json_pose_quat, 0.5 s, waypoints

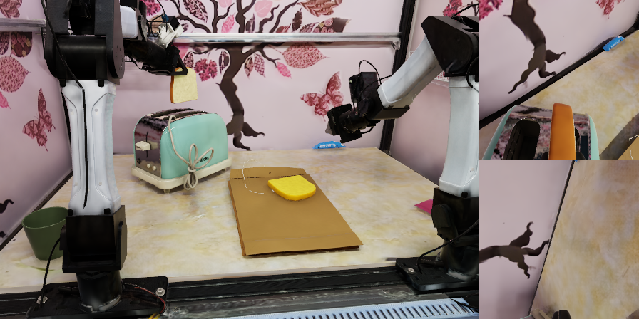R 485 -242 148, 86 19 -46, -41 -27 -87, 0. L 508 193 321, 67 -61 -42, -66 -75 2, 13. Camera -436 137 399, 93 -11 -34, -11 -99 0
{"right": {"position": [0.485, -0.242, 0.148], "rotation": [0.374, -0.711, 0.477, -0.357], "gripper": 0.000}, "left": {"position": [0.508, 0.193, 0.321], "rotation": [0.198, 0.791, -0.292, 0.500], "gripper": 0.013}}

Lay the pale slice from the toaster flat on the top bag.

{"right": {"rotation": [0.375, -0.710, 0.476, -0.358]}, "left": {"position": [0.431, 0.131, 0.326], "rotation": [0.112, 0.661, -0.485, 0.561], "gripper": 0.012}}
